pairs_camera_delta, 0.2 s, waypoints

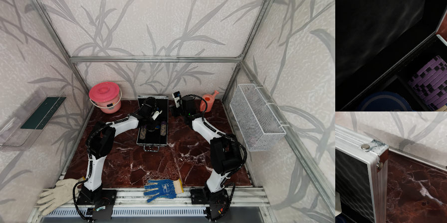R 43 -37 908, -43 -32 84, 88 -36 32, 57. L -88 74 1017, 37 12 92, 74 56 -37, 46. Camera 886, 0 -64 -77

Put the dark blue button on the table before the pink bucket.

R: position x=+0 y=+0 z=+0 grip=-1 | L: position x=+2 y=+1 z=-21 rotation rx=-1.3 ry=+1.6 rz=+0.6 grip=-4
